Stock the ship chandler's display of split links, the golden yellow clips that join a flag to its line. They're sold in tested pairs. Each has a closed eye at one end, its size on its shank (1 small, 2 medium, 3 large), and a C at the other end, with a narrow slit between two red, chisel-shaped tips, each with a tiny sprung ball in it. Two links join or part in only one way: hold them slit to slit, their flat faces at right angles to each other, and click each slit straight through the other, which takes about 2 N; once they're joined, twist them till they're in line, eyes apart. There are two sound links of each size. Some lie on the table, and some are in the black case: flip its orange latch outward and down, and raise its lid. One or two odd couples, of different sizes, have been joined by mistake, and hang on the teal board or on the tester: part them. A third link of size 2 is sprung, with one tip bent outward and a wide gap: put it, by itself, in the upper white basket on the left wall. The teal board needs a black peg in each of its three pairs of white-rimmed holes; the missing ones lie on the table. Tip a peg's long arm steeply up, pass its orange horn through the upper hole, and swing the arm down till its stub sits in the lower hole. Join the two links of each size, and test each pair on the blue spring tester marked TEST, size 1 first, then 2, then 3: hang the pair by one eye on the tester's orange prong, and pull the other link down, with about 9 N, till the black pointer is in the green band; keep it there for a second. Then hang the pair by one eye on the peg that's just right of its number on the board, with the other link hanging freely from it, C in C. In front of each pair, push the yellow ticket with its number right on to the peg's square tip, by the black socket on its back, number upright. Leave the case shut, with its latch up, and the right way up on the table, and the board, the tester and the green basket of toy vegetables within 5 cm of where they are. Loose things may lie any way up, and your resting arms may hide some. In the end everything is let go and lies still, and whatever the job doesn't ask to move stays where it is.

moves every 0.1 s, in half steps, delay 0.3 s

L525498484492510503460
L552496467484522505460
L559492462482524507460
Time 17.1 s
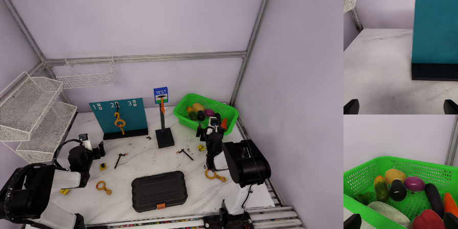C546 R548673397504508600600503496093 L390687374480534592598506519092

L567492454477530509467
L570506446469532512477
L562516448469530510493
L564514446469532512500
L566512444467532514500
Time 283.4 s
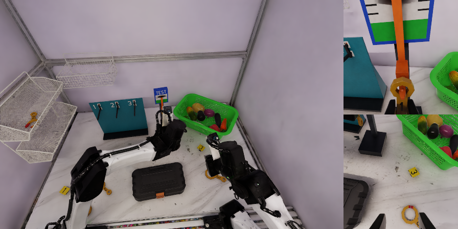C546 R537654338478564574594493534037 L487649388476517596597509523010

hold
hold
hold
L500500500500500500528
L500500500500500500528
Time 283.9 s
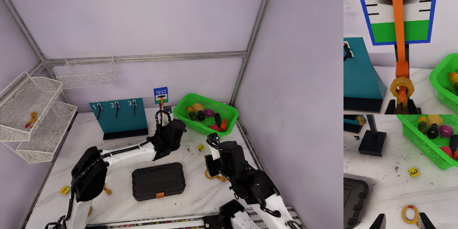C546 R537654338478564574594493534037 L487649388476516596597508523010

L500502500500500500522
L502508498
L504510496496504504500
L504510496496504504500
L507514480496502504500
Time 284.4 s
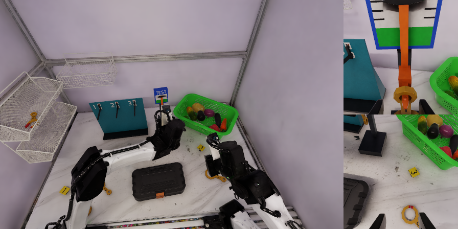C546 R537654338478564574594493534037 L487648389475515596597505525037

L512518463
L512546467502496502500
L512564473506492498500
L509552485508492495500
L502556502509490493500
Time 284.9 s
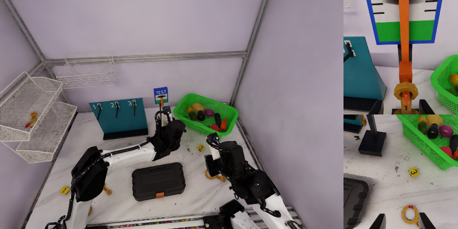C546 R537654338478564574594493534037 L487650387474515595597507525037

L499552508509490493500
L497550512511490493500
L497548510508492495500
L498534506506494496500
L493524512504496498500
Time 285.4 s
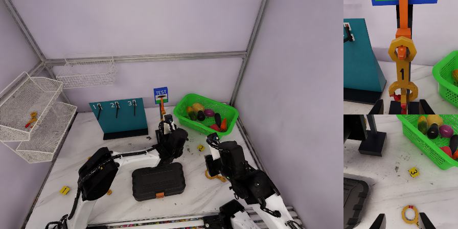C546 R537654338478564574594493534037 L488660386470512595596504529037

L491516515
L491520517
L493524518
L497526518
L499524518498500502500
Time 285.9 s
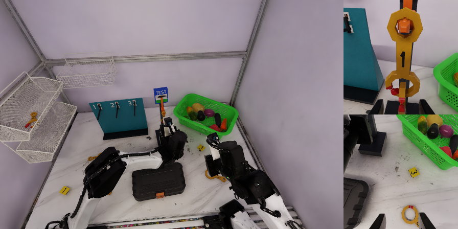C546 R537654338478564574594493534037 L488664388468509594595500532037

L501520516
L505514512
L507508511
L509502509
L509502509
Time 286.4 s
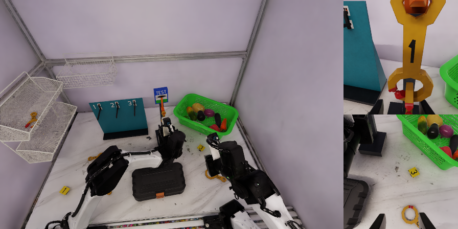C546 R537654338478564574594493534037 L486667390466510593594502534037

L510502507
L510504507
L508504507
L506504504
hold
hold
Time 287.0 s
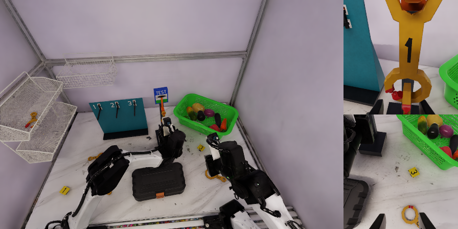C546 R537654338478564574594493534037 L486668391466510594594501534037

hold
hold
L500498500500500500463
L500500500500500500463
L500500500500500500484
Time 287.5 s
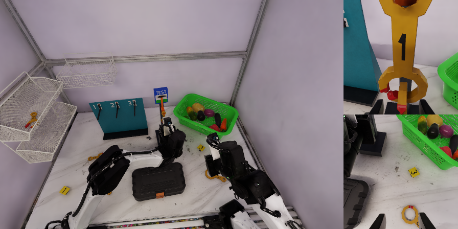C546 R537654338478564574594493534037 L487668391467510594594501533037

L500500500500500500495
L500500500500500500495
L500500500500500500495
L498518498498500504495
L498536496493502508495
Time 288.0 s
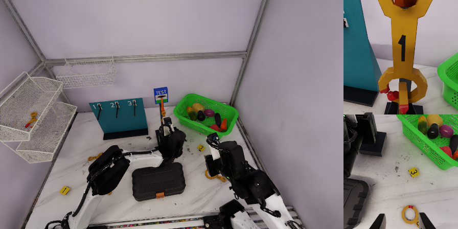C546 R537654338478564574594493534037 L487668391467510594594501533005

L496554496489502511495
L494572494485504515495
L495588492483504521495
L493604489478504523495
L491598489480504523495
L489604487476506527495
L489610487476506528495
